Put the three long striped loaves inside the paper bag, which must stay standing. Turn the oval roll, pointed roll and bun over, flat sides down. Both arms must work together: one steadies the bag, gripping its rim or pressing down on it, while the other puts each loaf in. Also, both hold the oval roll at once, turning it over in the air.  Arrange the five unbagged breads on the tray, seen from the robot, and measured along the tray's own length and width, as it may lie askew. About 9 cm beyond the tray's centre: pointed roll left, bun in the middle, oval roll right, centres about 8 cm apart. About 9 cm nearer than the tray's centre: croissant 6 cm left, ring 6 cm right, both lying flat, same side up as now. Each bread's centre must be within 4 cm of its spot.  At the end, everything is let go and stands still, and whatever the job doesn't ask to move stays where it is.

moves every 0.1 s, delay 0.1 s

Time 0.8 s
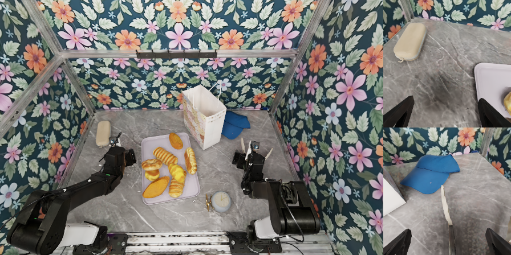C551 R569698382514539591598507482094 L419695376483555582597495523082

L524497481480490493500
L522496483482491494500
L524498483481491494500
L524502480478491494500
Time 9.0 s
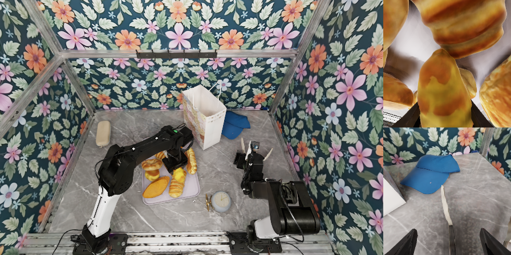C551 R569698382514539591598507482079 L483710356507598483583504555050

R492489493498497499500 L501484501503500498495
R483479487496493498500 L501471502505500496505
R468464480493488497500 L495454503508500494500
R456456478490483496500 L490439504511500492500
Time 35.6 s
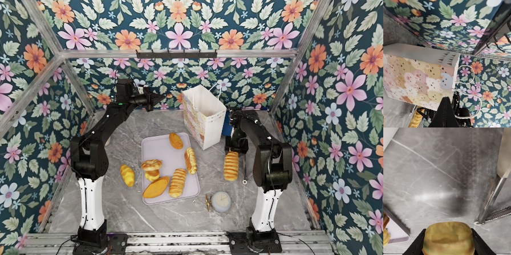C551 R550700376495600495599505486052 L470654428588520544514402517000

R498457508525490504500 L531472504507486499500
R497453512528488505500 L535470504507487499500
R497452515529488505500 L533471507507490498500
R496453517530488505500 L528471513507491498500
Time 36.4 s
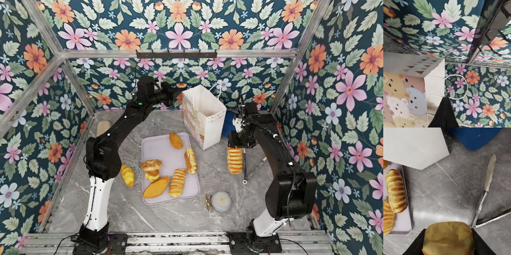C551 R548677376484593532598513511052 L490647433581516556512401511000

R494446519533487505500 L514499509
R493445519533486505500 L507495504
R493444519534486505500 L502492501
R493443518534486505500 L500489502
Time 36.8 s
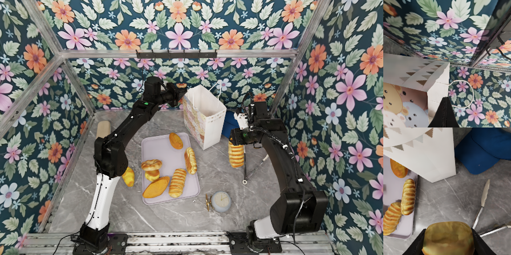C551 R547665378475583550596513526052 L494651436580519557513402514000

R493441516535486505500 L500488501
R492440516534486505500 L501488501
R492448514529489504500 L501491501
R492452513527490504500 L501495500
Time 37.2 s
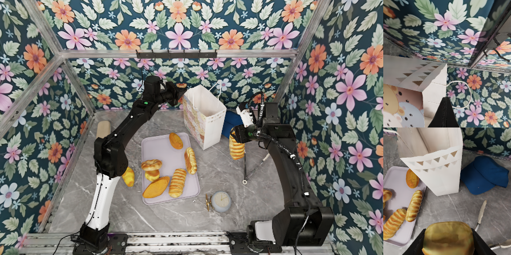C551 R546654379465569563592510539052 L494648436579517558512402513000

R493456511525491503500
R495457510524492503500 L502502500
R495456509523493503500 L502502500
R495459508521494502500
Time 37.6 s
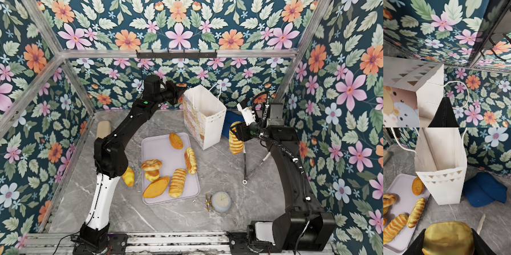C551 R545648381459560569588508546052 L494647436579517559512401512000

R496461507520495502500
R496463506519495502500
R497463506519495502500
R497462505520495502500
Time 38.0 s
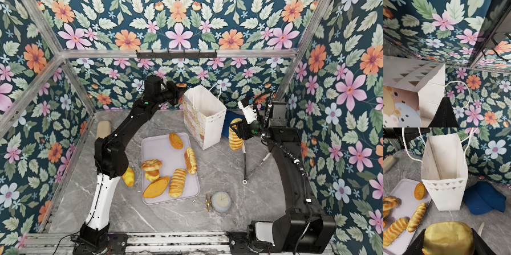C551 R544644381455554571586506550052 L495648436579517559512402513000

R497464504518496501500
R497467503516497501500
R498469503515498500500
R498471504514498500500
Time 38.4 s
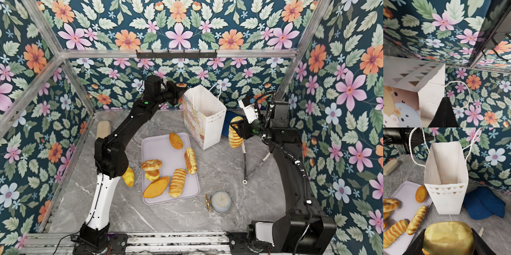C551 R544642382453551572585505552052 L495648436579517559512402513000

R499471503514499500500
R499472503513499501500
R499474503512499501500
R499481504509499500500
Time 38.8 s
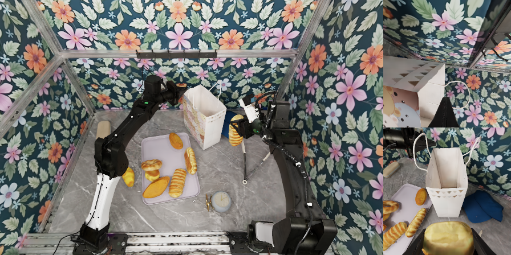C551 R543638381452546574585502553052 L495648436579517559512402513000

R499490505506500500500
R500496504
R500498503
hold
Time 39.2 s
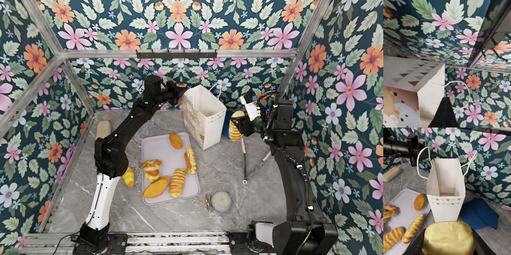C551 R543634382451541577584498554052 L495648436579517559512402513000

hold
R500502500
R500502500
R501502500
R501502500
R501502500
R501502500
R501502500
R496489506502500502500 L500505497
R490476513504500504500 L501512493
R491477513504501503500 L501513493
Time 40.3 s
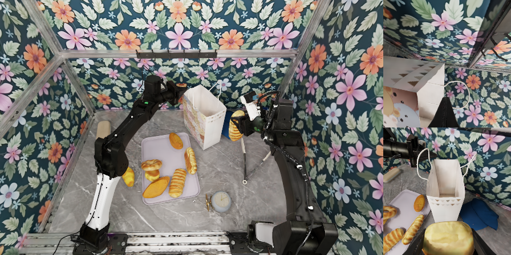C551 R543634383451540578584499554052 L495649436579517559512401513000

R488468519507501504500 L501505492
R487464521509501504500 L501493492
R484458526510501505500 L501496492
R488464522509502504500 L501497492
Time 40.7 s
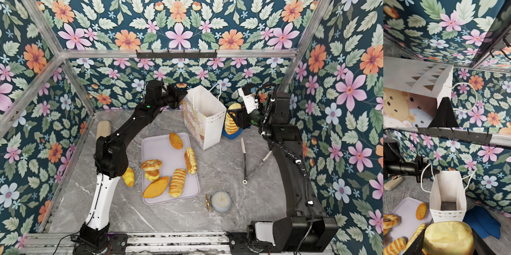C551 R539626387449535579584500554052 L495654437579516559511401512000

R486468526508502504500 L501500492
R484472530507502503500 L501503492
R479471537507502503500 L502505492
R485477530506502503500 L502506492497500502500
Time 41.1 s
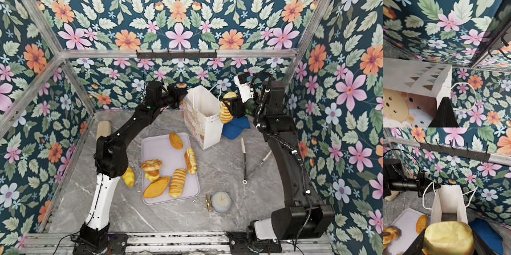C551 R533618394448528581584500554052 L495654437580514559510401510000

R485482531505502502500 L502508492496500502500
R483485534505502501500 L502511493496500502500
R478485540505502501500 L503514493496500502500
R483490532504502501500 L503514493496500502500
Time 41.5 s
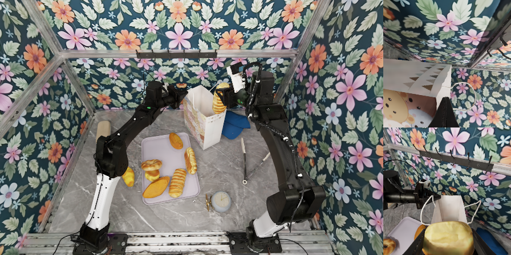C551 R527614403447526581584501554052 L495654437580513559510401509000

R484494532503502500500 L503514493495500503500
R483494534503503500500 L502514493494500503500
R478493539503502499500 L502514493494500503500
R483498530 L502514492494500503500
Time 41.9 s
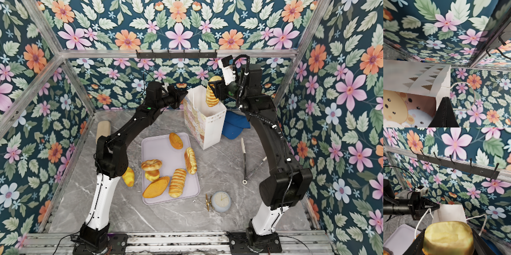C551 R521614414448524582584500554052 L495654437580512559509401507000

R488514525497502497500 L502514492494500503500
R491526521494502496500 L502514493494500503500
R488531523493502495500 L503514494494501503500
R488540520491501493500 L503513495495501503500
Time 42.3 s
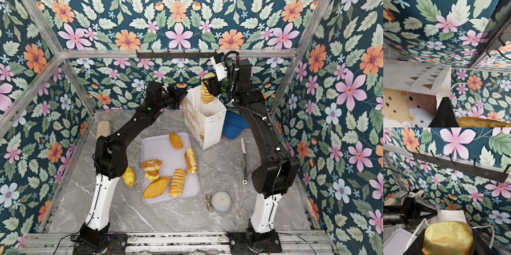C551 R516618422449528581585500553052 L495654437578513561510401508000

R491546516490501492500 L503513496495502502500
R495547512489501491500 L502512497496502502500
R498531508493501493500 L502512498497502502500
R497533508493500492500 L502512498497501501500
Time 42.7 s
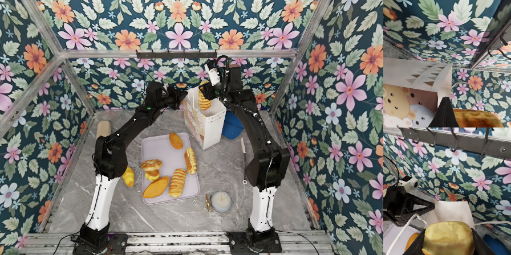C551 R513633426451540577585502553052 L495654436578514561510401510000

R496535507493500492500 L502511498497501501500
R495538507493499491500 L502511498497501501500
R495545507491499491500 L503511499498501501500
R496549506490499490500 L502511499498501501500
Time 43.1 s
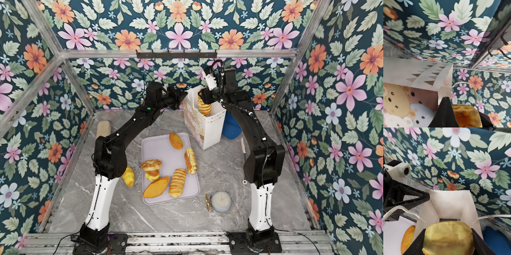C551 R512643428454549574585501552052 L495654436578514560511401510000

R497540505492499492500 L502510499
R497540505491499491500 L502510499497501501500
R497540505491499491500 L502510499497501501500
R497534505493499492500 L502510500497501501500
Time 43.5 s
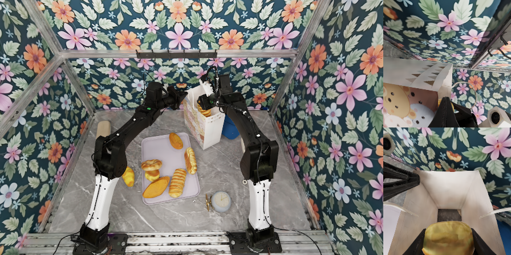C551 R512657429458560568586501552052 L495654436578514560510401510000

R496536505492499492500 L502510500497501501500
R495533506492499493500 L502510499497501501500
R494530507493499493500 L502510499497501501500
R495528505494499494500 L502510500497501501500
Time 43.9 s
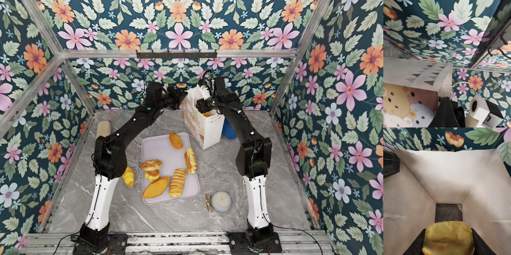C551 R511667432462567564586500552052 L495654436578514560510401510000

R496525502494499494500 L502510500497501501500
R497521502495498495500 L502510500497501501500
R497516503496498495500 L502510500497501501500
R497516502497498496500 L502510500497501501500
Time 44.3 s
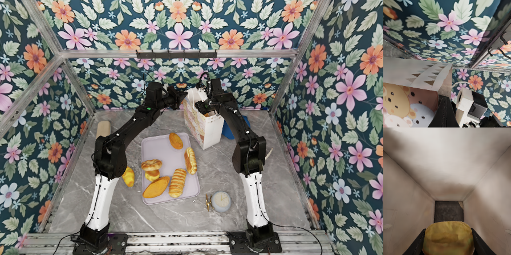C551 R509673433464571560586500551052 L495654436578514560510401510000

R497516501496498496500 L502510500497501501500
R497517501496498496500 L502510500497501501500
R496518502496498496500 L502510500497501501500
R497517500496499496500 L502510500497501501500
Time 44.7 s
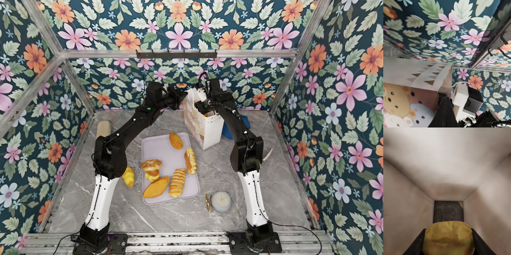C551 R509675434465573559586500552052 L495654436579514560510401510000

R498514498497498496500 L502510500497501501500
R498510498498498497500 L502510500497501501500
R498507499499498497500 L502510500497501501500
R498507499499499497500 L502510500
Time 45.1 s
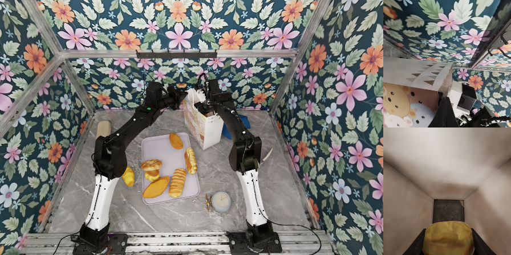C551 R509678434466574557586500552052 L495654436579514560510401510000

R499507499499499497500 L502510500
R498507499 L502510500
R499506499 L502510500
R500503500 L502510500
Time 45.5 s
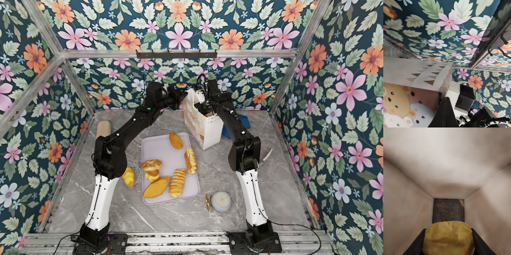C551 R508679434467575557585498552052 L495654436579514560510401510000

L502510500
L502510500
L502510500
L501510500
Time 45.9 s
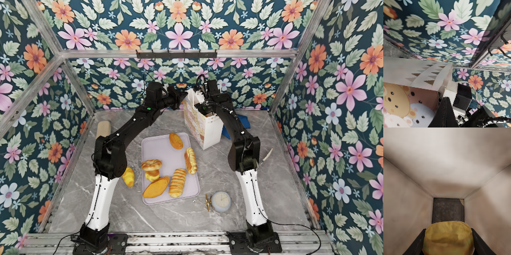C551 R508680434467576556585498553052 L495654435579514560510401510000

L502510500
R500499500500500501514 L502510500
R500499500500500501511 L502510500
R500500500500500501507 L502510500
L502510500
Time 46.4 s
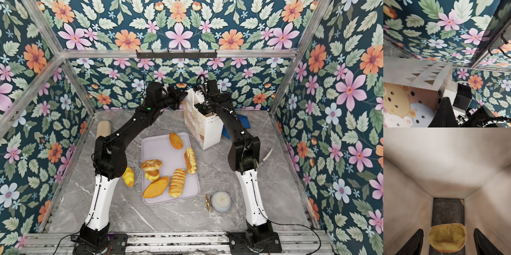C551 R508680434467576556585498553063 L495654435579514560510401510000

L502510500
L501510500
R502487496503500502500 L501510501
R505474492506500504500 L501510501
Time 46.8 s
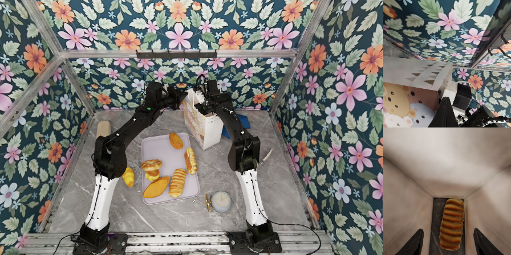C551 R508680434467576556585498553063 L495654435579514560510401510000

R507454488510499507500 L501510501
R506425489517499510500 L502510500
R505428495517500509500 L500509502
R504426498518500510500 L499509502
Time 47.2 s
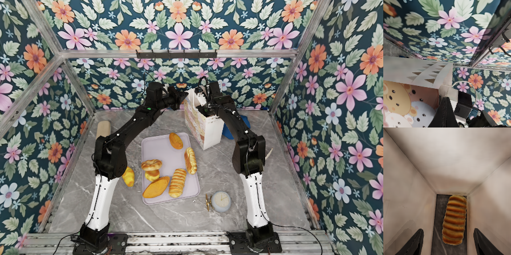C551 R510676430465574558585499553063 L496654435579514559510401510000

R502430499517500511500 L499509502
R504431495516500511500 L499509502
R505424494518500512500 L499509502
R512429482515500510500 L499509502
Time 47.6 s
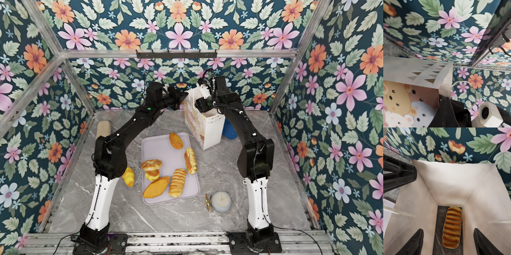C551 R510660429459562567585498553063 L496654435579514559510401510000

R518439472512500508500 L499509502
R521452467509500506500 L499509502
R523463465506500504500 L499509502
R523472464504500502500 L499509502
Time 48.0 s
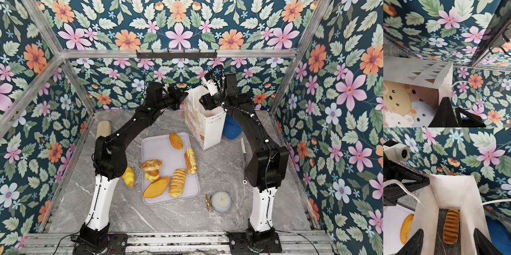C551 R516647422456554572585499553063 L496654435579514559510401510000

R524478461 L500509502
R517481471 L499509502
R518482470503499500500 L500509502
R519483468502498499500 L500509502
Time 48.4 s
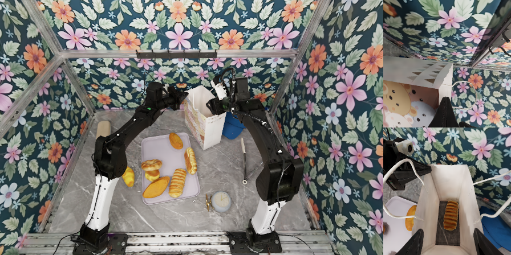C551 R523643412457554572586500551063 L496654435579514559510401510000

R524488460500498499500 L499509502
R519487468 L499509502
R518486465500498499500 L499509502
R517489463 L500510502
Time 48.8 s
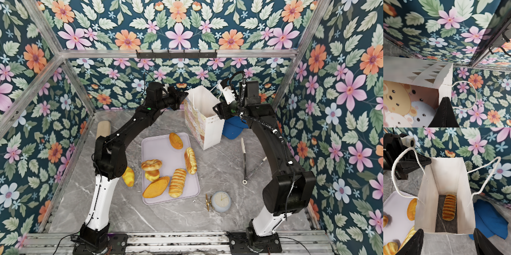C551 R529641403457555572586499551063 L496654435579514559510401510000

R522495457497498498500 L500509502
R517495465 L499509502
R517492465 L500509502
R517496462498498499500 L500509502
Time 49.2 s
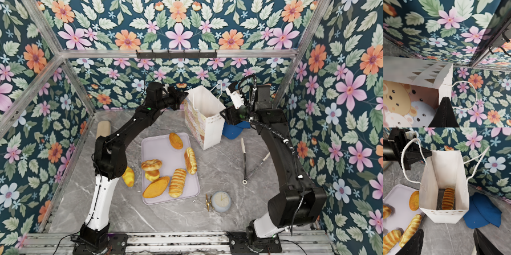C551 R536639394458556572586498551063 L496654435579514559510401510000

R522499456496498498500 L499509502
R516496465497498498500 L499510503
R513497463497497498500 L499509503
R513502460496497499500 L499509502
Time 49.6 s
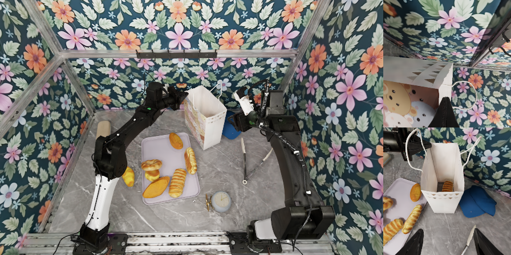C551 R543637384460558571586497551063 L496654435579514559510401510000

R517506453494498498500 L499509502
R511503462495498499500 L499509502
R496512467494499498500 L499509502
R483525471491501498500 L500509502
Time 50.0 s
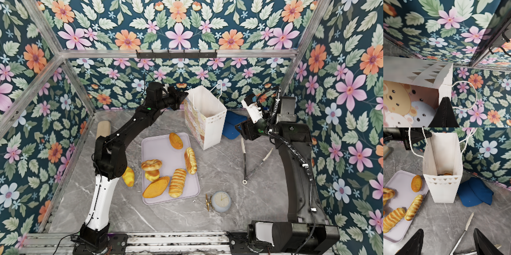C551 R548638374462561570587497550063 L496654435579514559510401510000

R481535472488503497500 L499509503
R478534480488506497500 L499509502
R479531490490510496500 L499509502
R477532496491511496500 L500509502
